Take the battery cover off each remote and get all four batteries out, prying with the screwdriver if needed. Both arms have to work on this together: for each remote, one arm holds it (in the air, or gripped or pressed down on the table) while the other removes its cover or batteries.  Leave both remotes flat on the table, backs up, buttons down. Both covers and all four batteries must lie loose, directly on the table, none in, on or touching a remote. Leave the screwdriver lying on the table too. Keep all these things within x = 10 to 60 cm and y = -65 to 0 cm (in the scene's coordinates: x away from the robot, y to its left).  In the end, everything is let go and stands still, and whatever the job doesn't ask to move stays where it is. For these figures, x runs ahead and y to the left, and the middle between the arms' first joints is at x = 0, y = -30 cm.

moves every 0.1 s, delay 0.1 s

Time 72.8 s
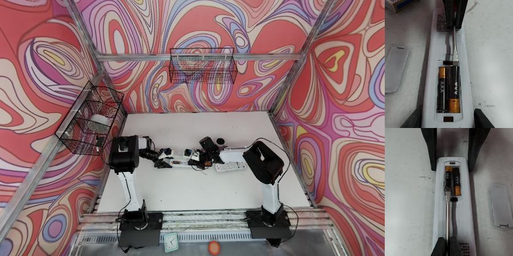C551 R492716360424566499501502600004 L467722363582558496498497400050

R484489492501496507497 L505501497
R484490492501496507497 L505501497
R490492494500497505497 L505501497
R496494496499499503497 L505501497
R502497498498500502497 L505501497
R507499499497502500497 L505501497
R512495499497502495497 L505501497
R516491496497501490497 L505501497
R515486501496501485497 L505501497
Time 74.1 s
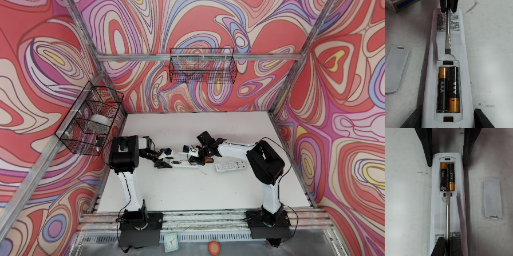C551 R493708364436577499503504600004 L467722363582558496498497400050

R507510497497501484497 L505501497
R512515493497501488497 L505501497
R511512495499501493497 L505501497
R507508498501501496497 L505501497
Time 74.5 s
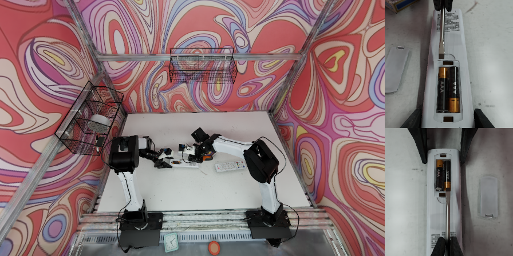C551 R494711363446584496504507600004 L467722363582558496498497400050

R505506500501501497497 L505501497
R503505501 L505501497
R502504502 L505501497
R502504501 L505501497
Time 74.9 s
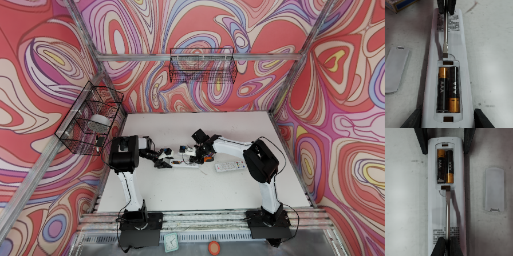C551 R496713362448585496504508600004 L467722363582558496498497400050

R501502502 L505501497
R500499504 L505501497
R499498504 L505501497
R499498504 L505501497
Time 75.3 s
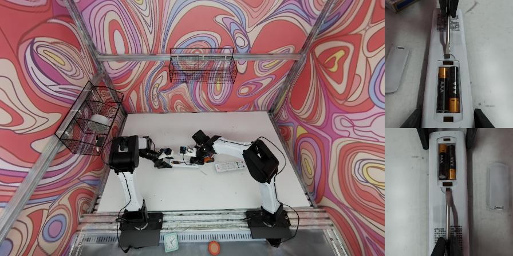C551 R496714361448585495504508600004 L467722363582558496498497400050

R499498504 L505501497
R499498503 L505501497
R499499502 L505501497
L505501497
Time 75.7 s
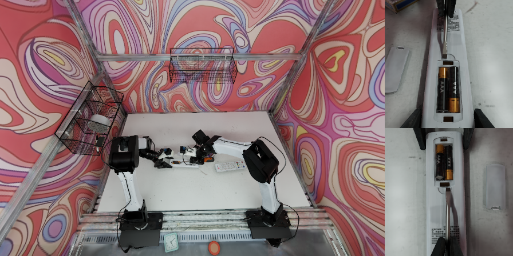C551 R496714362448586497505506600004 L467722363582558496498497400050

L505501497
L505501497
L505501497
R499492500 L505501497
R499484500 L505501497
R495482503 L505501497
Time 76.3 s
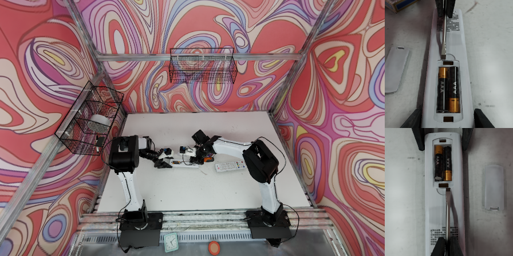C551 R496714362449586497505506600004 L467722363582558496498497400050

R490480506 L505501497
R490482507 L505501497
R495493503 L505501497
R501505498 L505501497
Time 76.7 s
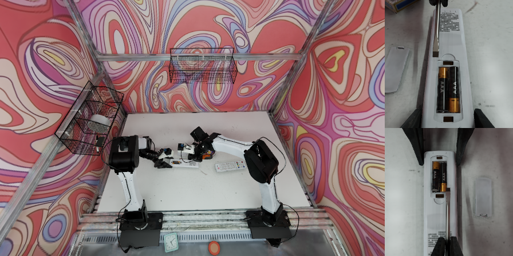C551 R493708364447585499504503600004 L467722363582558496498497400050

R504511497497500498497 L505501497
R504513496498500498497 L505501497
R504514496 L505501497
R503513497 L505501497
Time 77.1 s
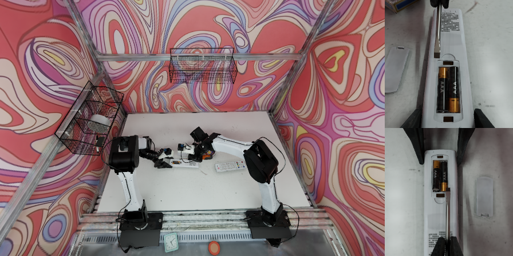C551 R494710363448585498504505600004 L467722363582558496498497400050

R501512499 L505501497
R501511499 L505501497
R500509499 L505501497
R500506500 L505501497
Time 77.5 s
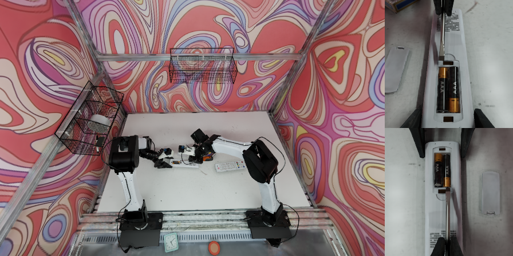C551 R494713363448586498504505600004 L467722363582558496498497400050

R499504501 L505501497
R500504501 L505501497
R500504500 L505501497
R500503500 L505501497
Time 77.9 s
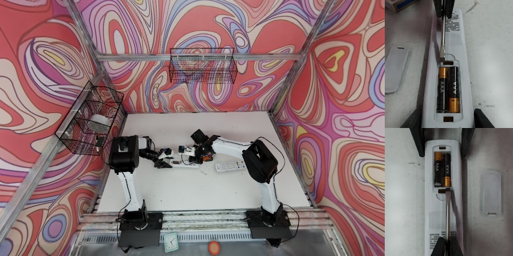C551 R494713363448585498504505600004 L467722363582558496498497400050

L505501497
L505501497
L505501497
L505501497
R499502500 L505501497
R499504501 L505501497
R499506501 L505501497
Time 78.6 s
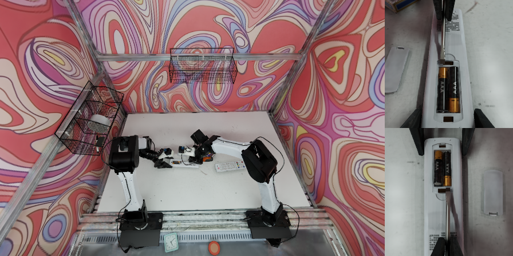C551 R494714363448586498504505600004 L467722363582558496498497400050

R498506501 L505501497
R499506500 L505501497
R500507499 L505501497
R501508498498501498497 L505501497
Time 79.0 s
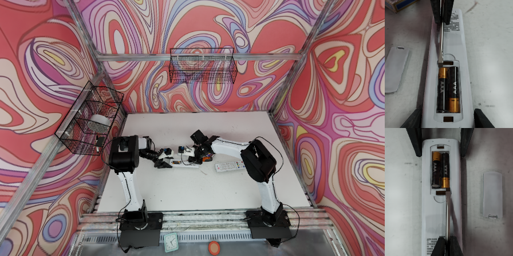C551 R494715363448585498504505600004 L467722363582558496498497400050

R501509498 L505501497
R501512496498500497497 L505501497
R502515495497500496497 L505501497
R502516494497500496497 L505501497
R503518492496500495497 L505501497
R504521491496500494497 L505501497
R505523490495500493497 L505501497
R505523490495500493497 L505501497
R505522490495500493497 L505501497
R505522490495500493497 L505501497
